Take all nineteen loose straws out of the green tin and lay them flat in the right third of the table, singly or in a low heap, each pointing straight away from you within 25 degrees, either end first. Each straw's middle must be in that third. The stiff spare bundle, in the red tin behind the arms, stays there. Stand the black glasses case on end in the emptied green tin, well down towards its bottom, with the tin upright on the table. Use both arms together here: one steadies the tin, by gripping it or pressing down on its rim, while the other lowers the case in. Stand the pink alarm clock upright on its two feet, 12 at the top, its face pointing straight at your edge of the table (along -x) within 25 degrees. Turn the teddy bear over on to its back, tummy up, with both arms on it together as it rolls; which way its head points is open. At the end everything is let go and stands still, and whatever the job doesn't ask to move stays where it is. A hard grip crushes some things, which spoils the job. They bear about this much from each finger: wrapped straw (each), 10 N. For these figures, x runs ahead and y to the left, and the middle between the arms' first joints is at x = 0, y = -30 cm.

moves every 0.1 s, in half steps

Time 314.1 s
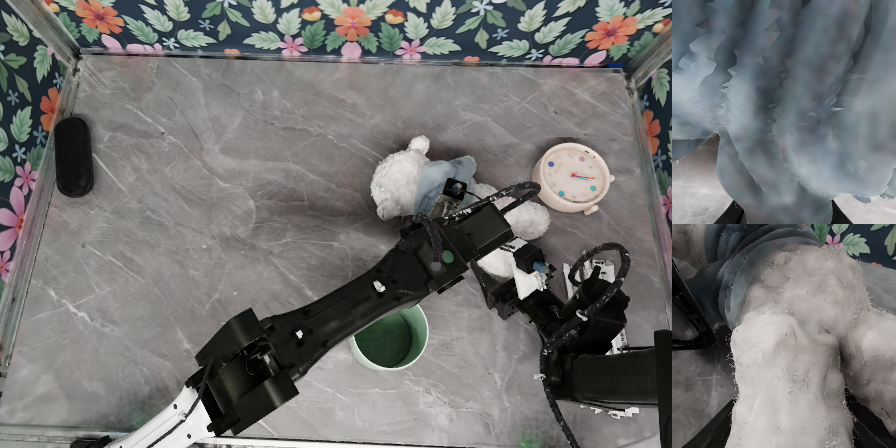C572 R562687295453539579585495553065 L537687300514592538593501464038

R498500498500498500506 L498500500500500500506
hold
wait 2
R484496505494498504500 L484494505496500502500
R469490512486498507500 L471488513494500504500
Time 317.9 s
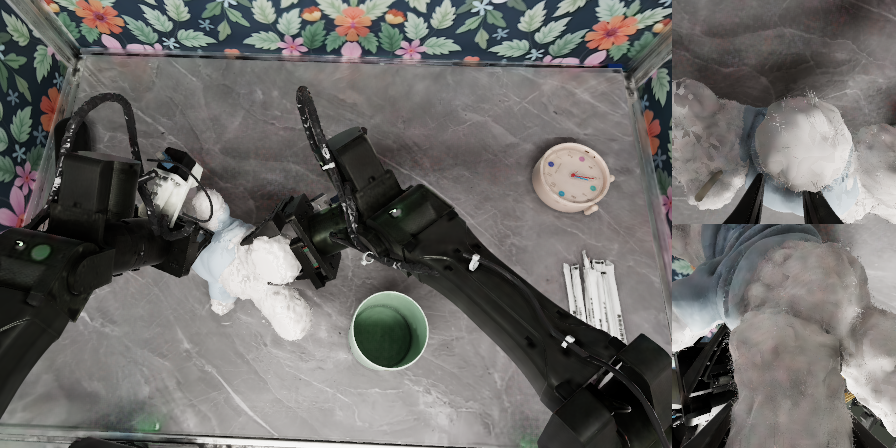C572 R470646282413542475547557432065 L449654296533587537591482462029

R484482491479496513500 L505478520514502495500
R487484487487494511500 L503480514512502495506
R487486487491492510500 L503480514510502498500
R489488487493492510500 L503482512510502498506
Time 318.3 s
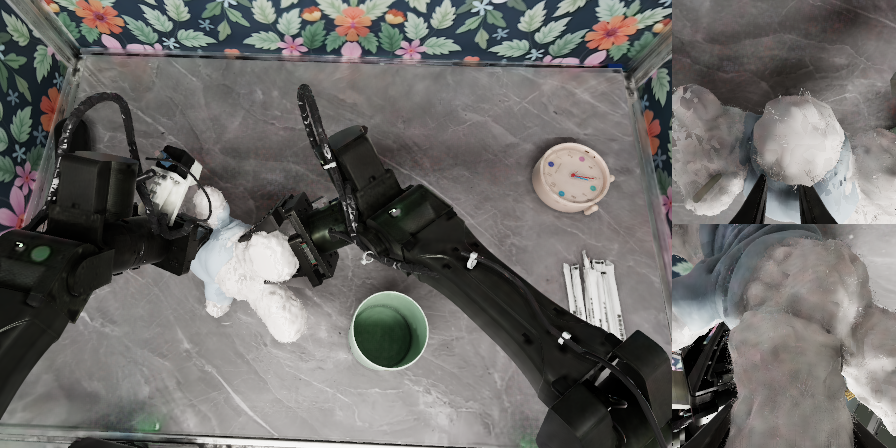C572 R469645282412539474545554428065 L449654297534586539590482461024

R489488487494492508500 L502482510508502498500
R491490488498492508500 L502482510508502498506
R494492490500494506500 L502484508508500498500
R496494492 L502484508508500498506
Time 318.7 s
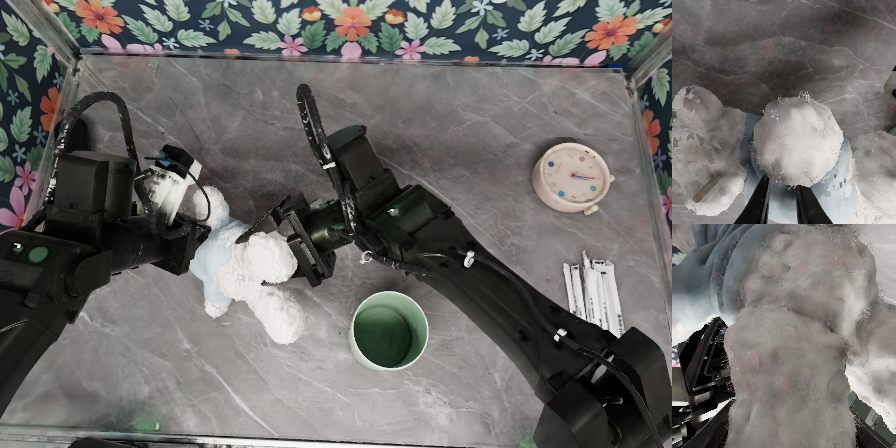C572 R468644282411535471545554428065 L449653297534585540590482461021

R496496494 L502486508506500498500
R498500496 L502490506504500498506
R498504496 L502494506
R498504498 L502494504502500500506
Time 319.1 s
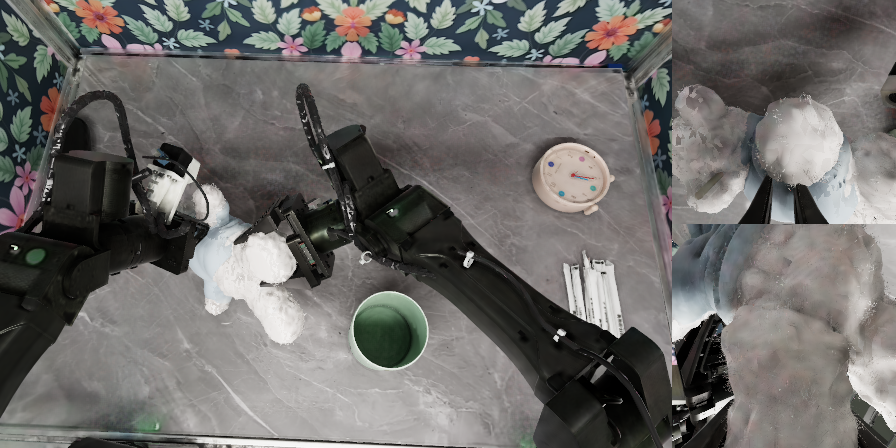C572 R468644281411534470545554429065 L449652297535585541590482460017

L502494504
L502494504502500500506
L502494504
L502496504502500500506
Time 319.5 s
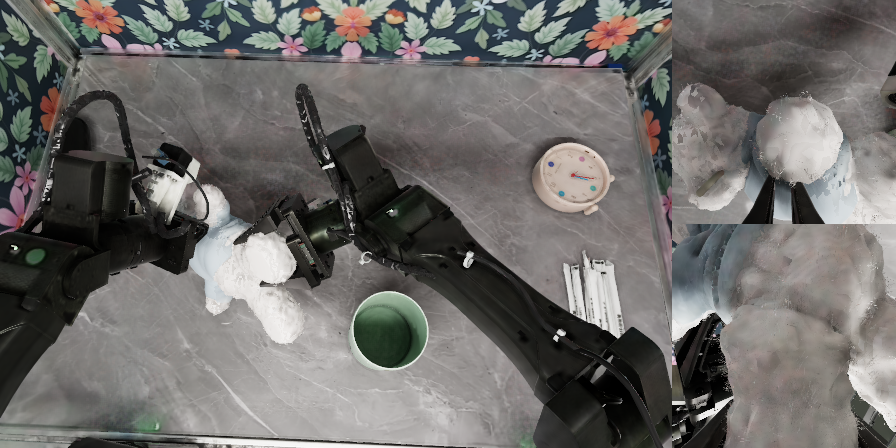C572 R468644281411534470545554429065 L449652297535585541590482460014

L502494504
L502496504502500500506
L502496504
L500496504502500500506
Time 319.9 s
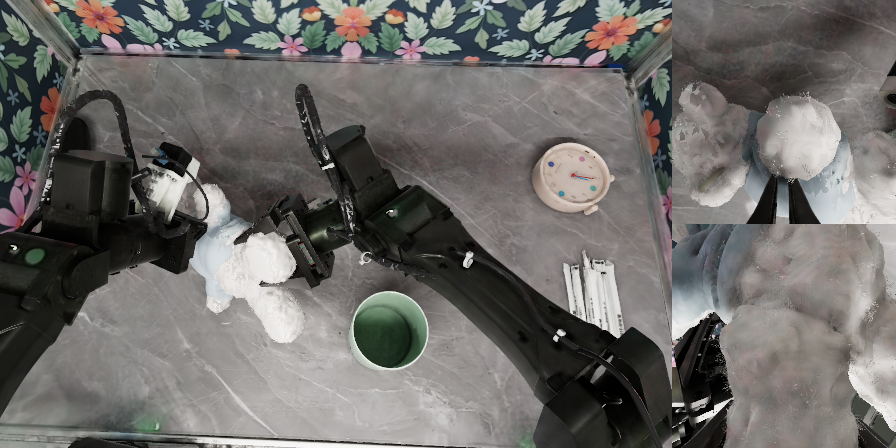C572 R468644281411535471545555429065 L449652298535584541590482460010

L500496504
L500498504502500500506
hold
L500500502500500500506
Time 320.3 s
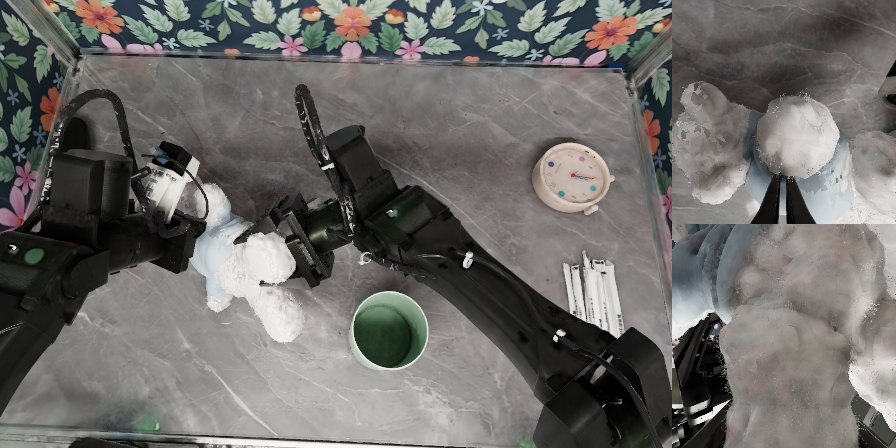C572 R468644281411535471545555429065 L449652298535584541590482460006

hold
R502500502482502505500 L502506508510498494506
R502502506465506512500 L507514516517498489500
R502502506467506512531 L509514514517498489506
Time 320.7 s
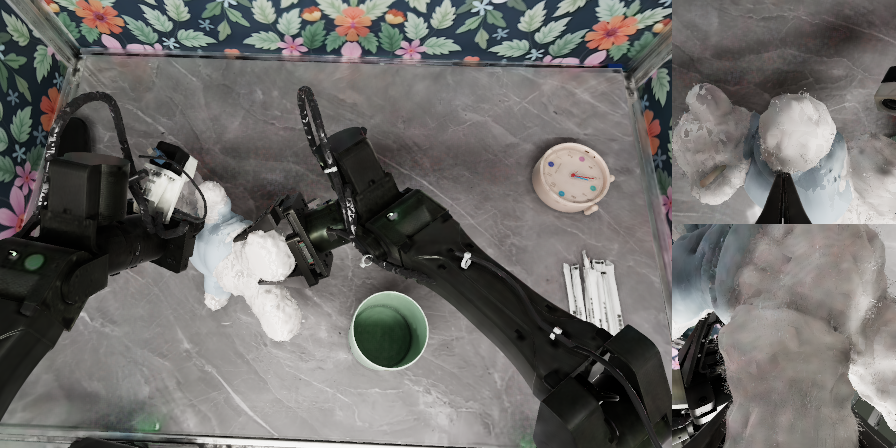C572 R467645282410531471542553426070 L449651299536581546590483460002

R506500502470502507531 L511514511510500492500
R523490515482504503519 L506516506500500496506
R542484540492508502500 L500530490488498501500
R577482560496512498500 L497538482480498503500
